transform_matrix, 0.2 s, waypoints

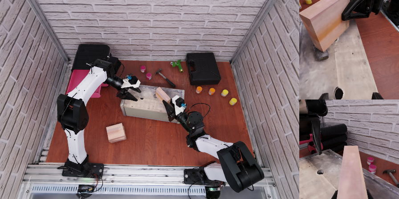R 323 -97 194, 75 66 0, 66 -75 0, 21. L 347 55 193, -23 -81 -53, -97 26 1, 46. Camera -94 -28 961, 48 2 -88, 6 -100 1
right matrix: -0.003 0.664 0.748 0.323 0.002 -0.748 0.664 -0.097 1.000 0.003 0.001 0.194; gripper: 0.021
left matrix: -0.128 -0.966 -0.226 0.347 -0.519 0.260 -0.815 0.055 0.845 0.013 -0.534 0.193; gripper: 0.046

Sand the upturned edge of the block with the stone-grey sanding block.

right matrix: 0.033 0.662 0.748 0.321 0.023 -0.749 0.662 -0.101 0.999 -0.005 -0.039 0.198; gripper: 0.005
left matrix: -0.114 -0.977 -0.182 0.354 -0.524 0.215 -0.824 0.051 0.844 0.001 -0.537 0.195
